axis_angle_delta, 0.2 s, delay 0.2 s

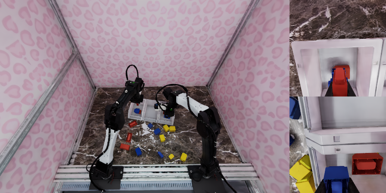R 365 -105 80, 0 14 -99, 98 -21 -3, 31. L 473 120 99, 17 -6 -98, -21 -98 2, 15. Camera -116 58 889, 64 1 -77, -1 -100 -1

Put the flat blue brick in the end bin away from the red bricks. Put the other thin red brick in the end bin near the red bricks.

right position: 1.1 0.5 -1.6; rotation: 0.52 -0.69 0.50 3.3; gripper: 0.0
left position: 0.9 0.2 -5.0; rotation: 0.67 0.28 0.69 1.5; gripper: 0.0
